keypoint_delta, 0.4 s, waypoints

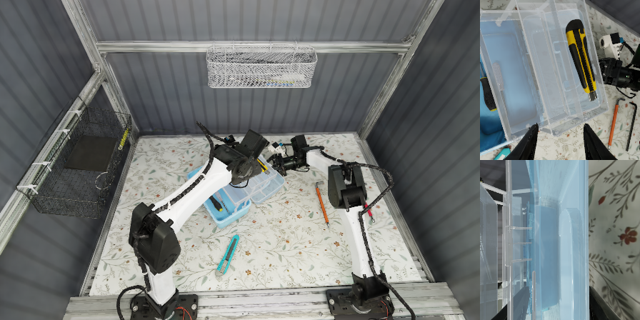R 111 829 623, -95 30 -9, 28 94 17, 53. L 25 660 490, 12 84 54, 89 -33 31, 44. Camera 879, 0 77 63, 100 -1 0

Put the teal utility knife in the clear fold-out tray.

R498499499501505501498497499 L465515393513530445491500500
